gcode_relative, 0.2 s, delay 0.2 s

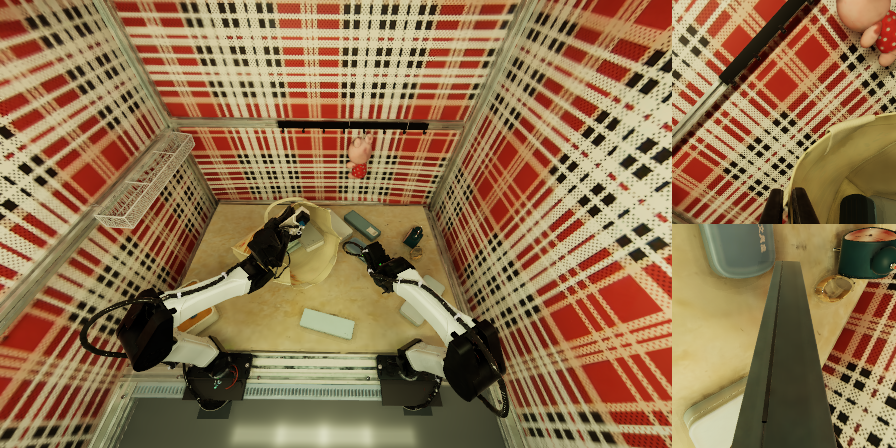R 265 -284 152, 45 -45 -77, 50 -59 63, 26. L 397 86 338, 99 -14 7, -5 -71 -71, 5. Camera -121 -65 895, 64 0 -77, 1 -100 1

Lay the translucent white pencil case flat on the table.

T1 G91 G1 X-0.1 Y-0.6 Z-1.8 A0.0 B0.0 C-0.1 S0.0
T2 G91 G1 X0.5 Y-0.3 Z-0.2 A0.0 B0.0 C0.3 S0.0
